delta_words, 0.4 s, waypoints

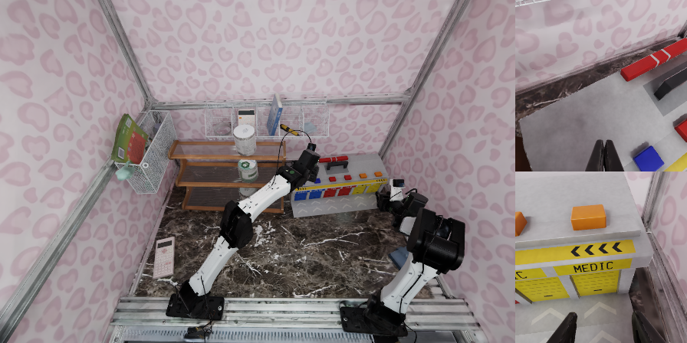R 525 812 570, 0 38 93, 100 3 -1, 43. L 186 700 644, 34 56 75, 91 1 -42, 0. Camera 898, -4 74 67, 100 5 0

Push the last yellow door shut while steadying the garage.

R right 3 up 18 near 7 ccw 3 tipright 1 open 1 L right 2 up 5 near 4 tipaway 0
